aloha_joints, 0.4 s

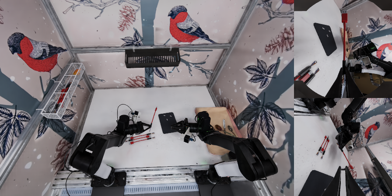R joints 12 81 26 31 -67 -88, 253 -89 169, 14 98 -15, 42 8 90, 12. L joints -20 89 26 38 52 -54, 277 61 133, 26 -93 -26, -21 -32 93, 7. Camera -101 73 891, 64 0 -77, -2 -100 -1
[-0.350, 1.545, 0.460, 0.671, 0.906, -0.947, 0.08, 0.217, 1.417, 0.455, 0.548, -1.165, -1.544, 0.13]

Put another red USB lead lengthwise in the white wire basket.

[-0.524, 1.632, 0.427, 1.159, 0.565, -1.490, 0.00, 0.241, 1.632, 0.476, 1.040, -1.327, -1.612, 0.00]
